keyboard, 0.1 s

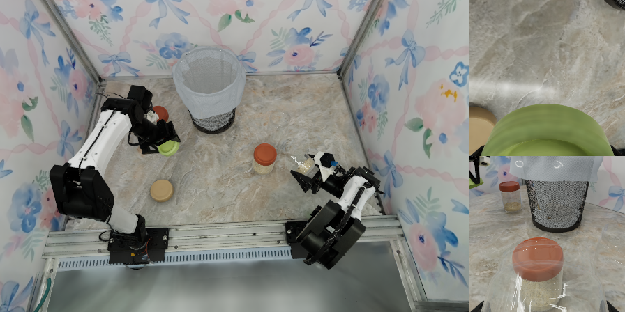R 228 771 374, -74 16 65, 66 1 75, 78. L -223 780 455, 36 93 9, 87 -37 32, 81. Camera 938, 1 88 47, 100 -1 0

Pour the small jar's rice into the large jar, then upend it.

R> d5 w14 x11 L> a10 f11 k1 q2 j2 x40
